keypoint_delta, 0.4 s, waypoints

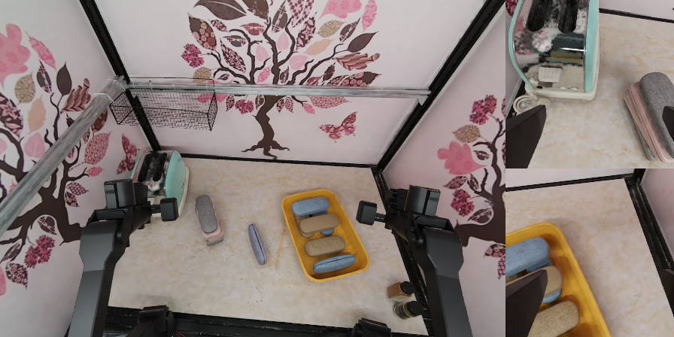R 396 605 334, 16 71 68, 97 0 -23, 85. L -310 595 350, -7 71 70, 99 0 10, 86. Camera 885, 0 77 64, 100 0 0

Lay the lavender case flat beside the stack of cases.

L623550576527525457523556437
